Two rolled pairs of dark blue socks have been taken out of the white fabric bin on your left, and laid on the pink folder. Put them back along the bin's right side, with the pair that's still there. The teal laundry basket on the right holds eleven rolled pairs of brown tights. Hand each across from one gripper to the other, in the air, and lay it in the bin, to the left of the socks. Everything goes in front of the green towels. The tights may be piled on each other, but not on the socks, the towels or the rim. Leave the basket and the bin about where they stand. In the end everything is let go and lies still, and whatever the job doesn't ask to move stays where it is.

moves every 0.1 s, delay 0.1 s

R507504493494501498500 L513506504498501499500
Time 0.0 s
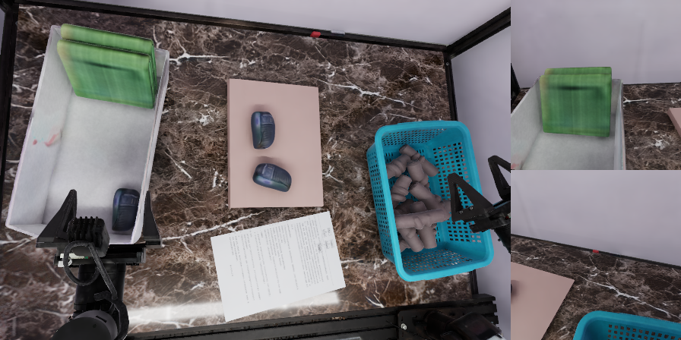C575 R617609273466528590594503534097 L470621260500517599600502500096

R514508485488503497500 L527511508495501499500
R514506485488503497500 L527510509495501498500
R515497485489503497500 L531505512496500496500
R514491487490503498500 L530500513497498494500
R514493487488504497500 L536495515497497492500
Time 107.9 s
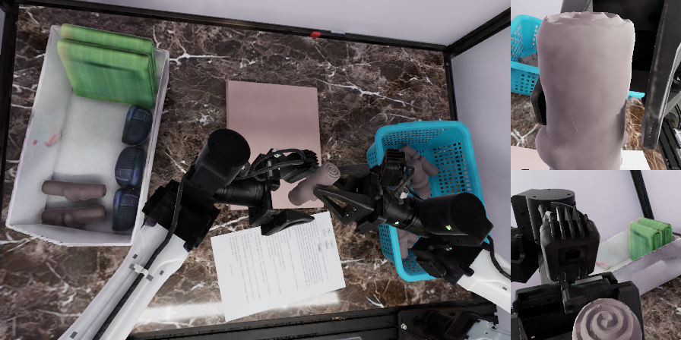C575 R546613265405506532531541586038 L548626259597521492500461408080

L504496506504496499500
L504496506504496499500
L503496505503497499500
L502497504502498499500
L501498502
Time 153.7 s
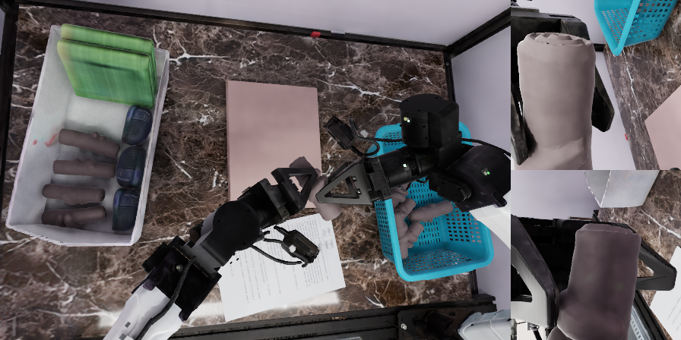C575 R548618259412534467530594517040 L545624267584525549484596479080

L509487507503499496500
L507487506503499496500
L505486505503499497500
L505486505502499497500
L505487505502499497500
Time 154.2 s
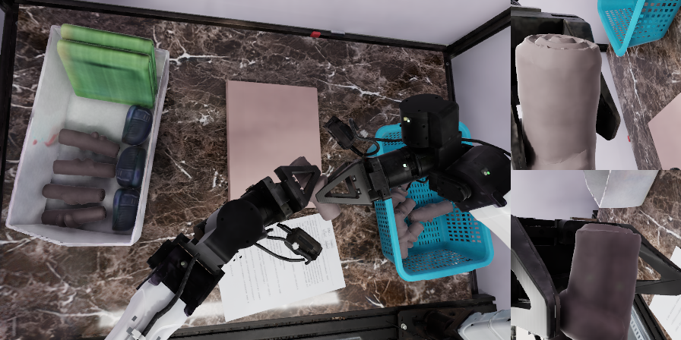C575 R548618259412534467530594517040 L546623267584524549485597479080

L504489504502499497500
L503493503
L501498502
hold
hold
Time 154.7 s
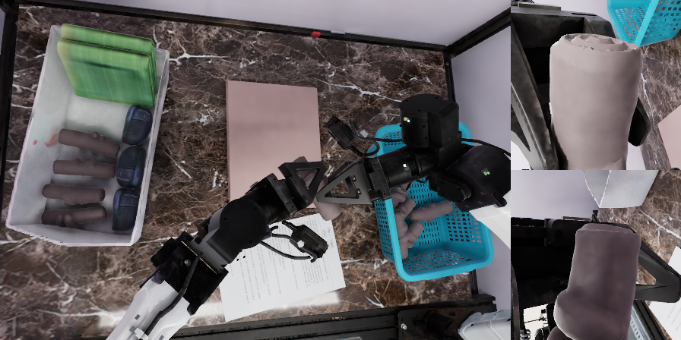C575 R548618259412534467530594517039 L547621269584521550487597481080

L500499500500500500460
L500499500500500500460
L500499500500500500460
L500500499500500500460
L499500499500500500460
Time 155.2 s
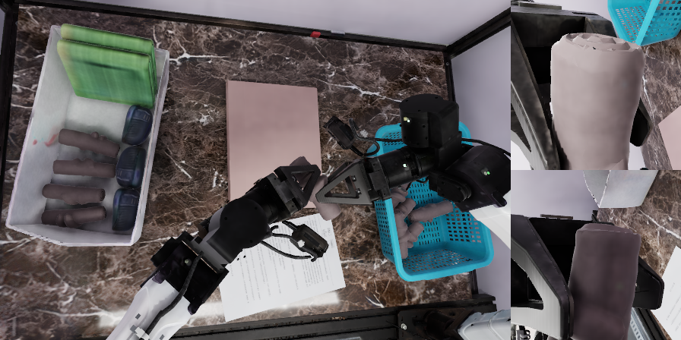C575 R548618259412534467530594517039 L547621269584521550487597481045

L499499499500500500460
L500499499500500500460
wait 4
R500499500500500500528
R500499500500500500528
R500499500500500500526
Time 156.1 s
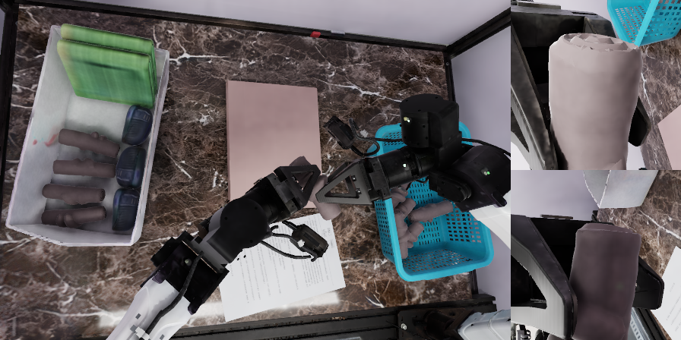C575 R548618259412534467530594517065 L547621269584521551487597481044

hold
hold
L498499501
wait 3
R515500501503499499500 L485501501499500501490
R530500502505497499500 L472503501498499502490
R529500502505497499500 L473504499
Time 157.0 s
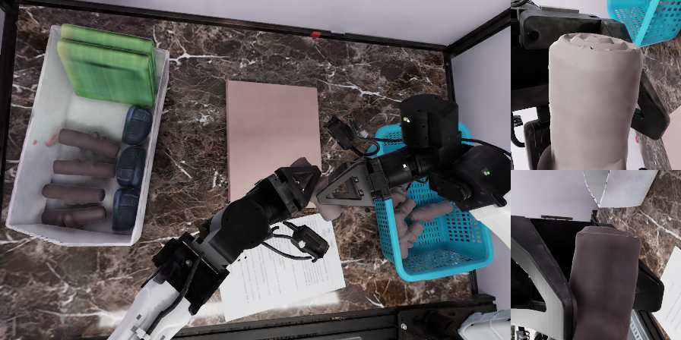C575 R549620258413535466530593519066 L546620269584521551488597481044

R536498502508496499500 L465509501496498504490
R538499499512493498500 L464513503494497506490
R539500496514491498500 L460520504492497508490
R540503495515490496500 L455523507490495510490
R539509495515490495500 L455524506489495511490
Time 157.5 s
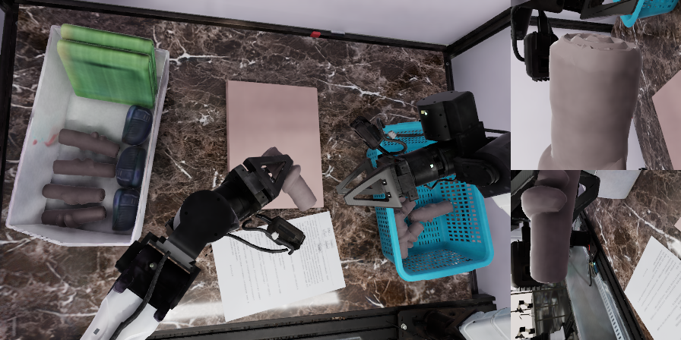C575 R562619260415541466529589534066 L531619273578525557487596476044

R538513494514489493500 L456526505488496512490
R536514494514489493500 L456526506487495512490
R536514495515489492500 L455525507487495513490
R534515495514490492500 L458520507487495512490
R534514495515489492500 L459514508488495512490
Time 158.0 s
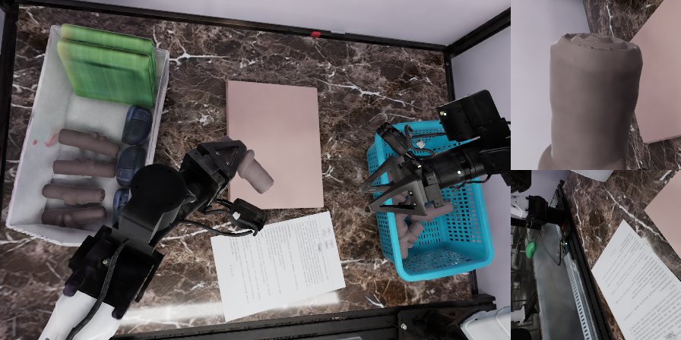C575 R575622259422552466529579554066 L513626279567542561480589460044

R535512494515489491500 L459511508488494511490
R533509493514490492500 L463511506489495511490
R535507492514490491500 L461514506487494511490
R536507490514489490500 L460518508486494512490
R533507490512490490500 L462520508486494512490
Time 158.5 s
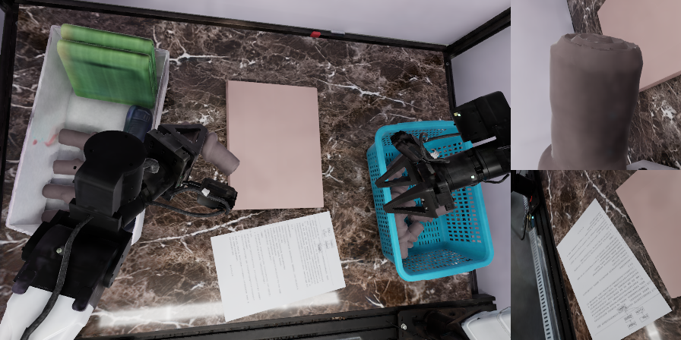C575 R585625260429564470527564572066 L498625284556555562477583449044

R534509490512490489500 L460526510485493513490
R536510490512489488500 L459533509483492514490
R533509491511490489500 L462532507484493513490
R535508491511490488500 L459531508483492513490
R536510490511490487500 L458531508483492513490
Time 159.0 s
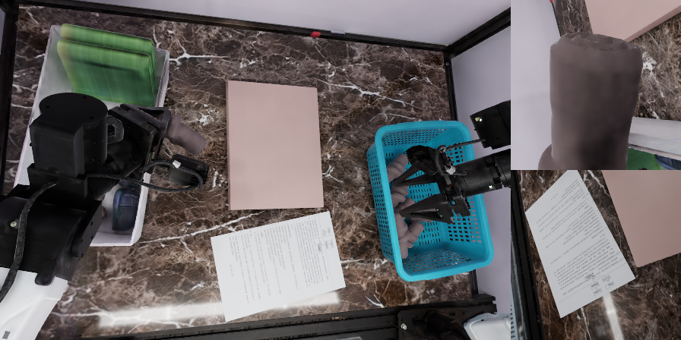C575 R595628259440576475523546585066 L484628289542568560475573436044

R533510490509490488500 L462529508484492513490
R534510491510490487500 L460533508484492513490
R535509493510489487500 L459535506483492513490
R534510493509490487500 L460534506483492512490
R535510494509490487500 L458536506483492512490
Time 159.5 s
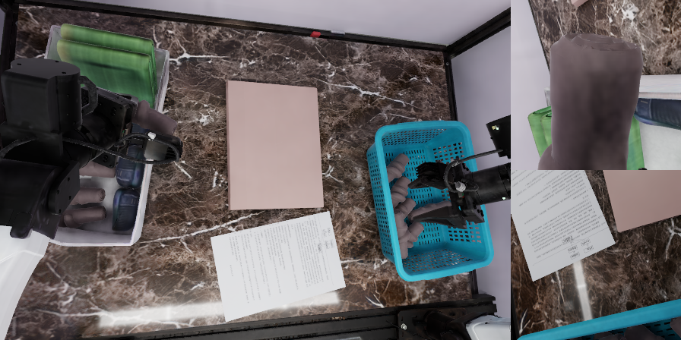C575 R605630257453586481517531594066 L470633296526579555477561424044

R536510494509489486500 L459538505483492512490
R535510495509489486500 L461538504483493512490
R536510495509489486500 L461542504483493512490
R537511495508488486500 L461545504483493512490
R538511495508488486500 L462547503484493511490
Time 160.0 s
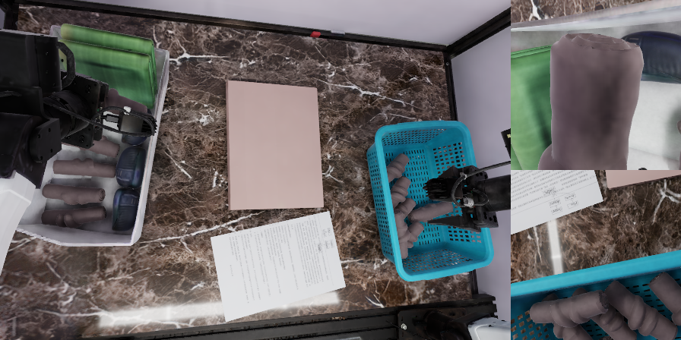C575 R616633256467593487508517598066 L456642301511588547481548414044

R540511496507488486500 L464550502484493511490
R541511495507487485500 L468552501485493510490
R541511495506487485500 L471552500485493510490
R543511494506486485500 L476555499487495508490
R546511494505486485500 L480556498489496506490
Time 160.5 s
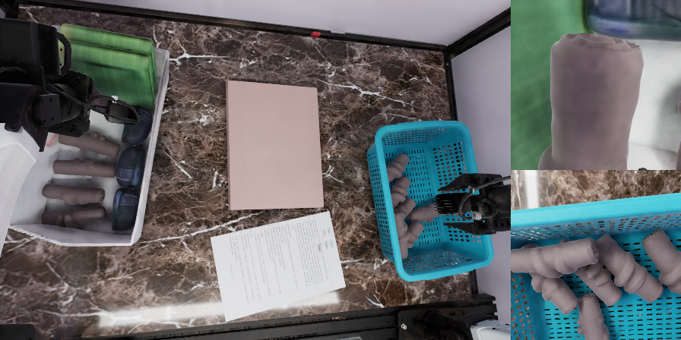C575 R629636255482598494495505600066 L446657305498593536484535408044

R546511494505486486500 L483554498491497505490
R535508496503489489500 L487543498493497503490
R531508496502490491500 L491533491494498502490
R528507496501491492500 L493525485494499502490
R529509494500493493500 L494520481494499501490
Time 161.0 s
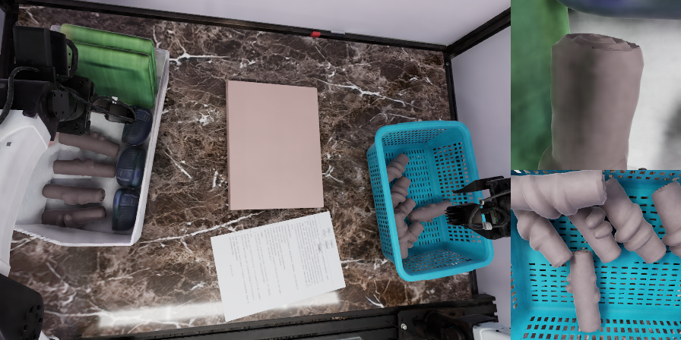C575 R640639255492600499482499598066 L443668306494594532486531406044

R527507494499494493500 L494515482495500501490
R522506494499495494500 L494510484496500501490
R518505495499495495500 L494505486497500501490
R517506494498496495500 L495502487
R516505494498497496500 L496499487
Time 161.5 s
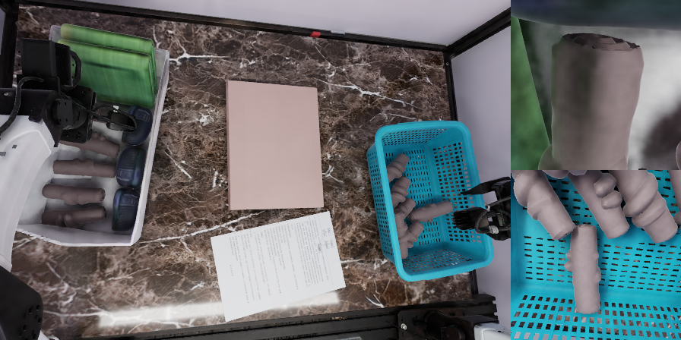C575 R647640255496600502475497597066 L442672303494595529486528405044

R516505493498497496500 L496499487
R516505493498498496500 L495499487
R513504493498498496500 L495500488
R509504493497499497500 L495500488
R507504493497500497500 L496500489
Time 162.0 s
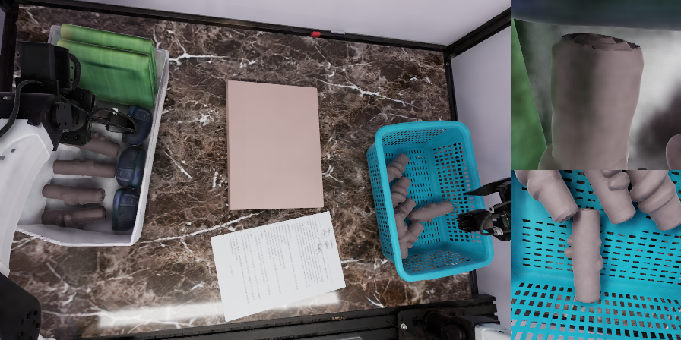C575 R650640255498600503472496596066 L442671303493595530486529405044

R506504493497501498500 L496500489
R506504493496501498500 L496500489
R505503493496501498500 L496500489
R505503493497501498500 L497500491
R503503494497501499500 L498500494
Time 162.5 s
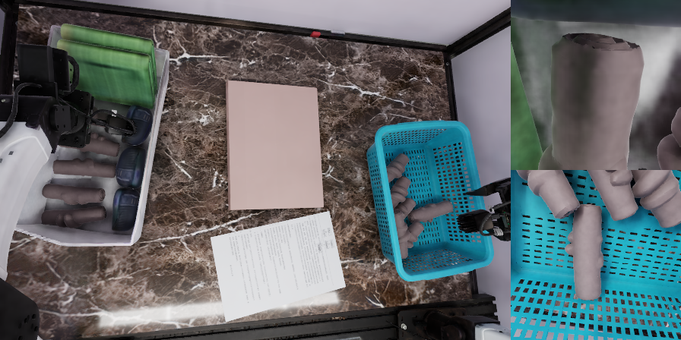C575 R651641255499600503471497596066 L441671301493595529487528405044

R502502496 L499502495
R501500498 L500503495
L500503496
L500501497
L500501498
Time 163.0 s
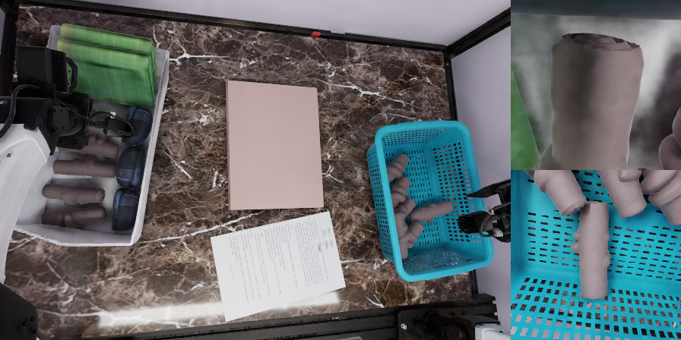C575 R652641254500600501472499596066 L441671300493596528486527405044

hold
hold
hold
hold
R501506502501500500510 L500500501500500500514
R502513502501500500510 L500500501500500500511
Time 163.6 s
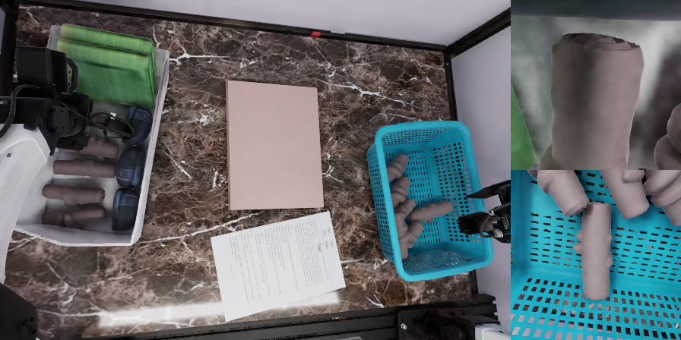C575 R652641253500600501472499596069 L441671300493596528486527405044

R503522503501500500507 L500500500500500500511
R504529502
R504534505 L502487496499500499500
R505537507502499499500 L503473491
R505536508502498499500 L506460486496500495500
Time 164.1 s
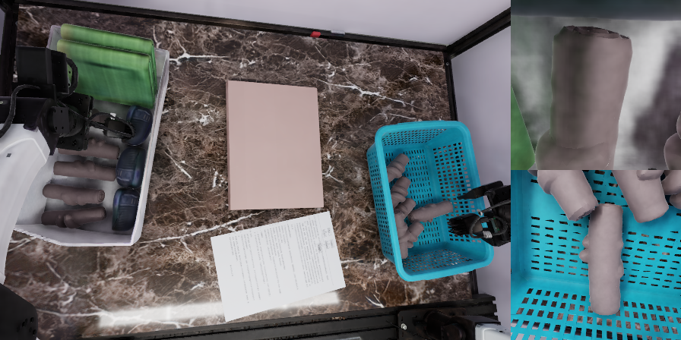C575 R653650252500600499473501596076 L441670299493596527486526404055

R504535509502498499500 L508450483494501492500
R505531509503498499500 L510449484493501490500
R504530508503499499500 L512454478491502488500
R504530507503499499500 L514460471488502487500
R504529506 L515464469487502486500
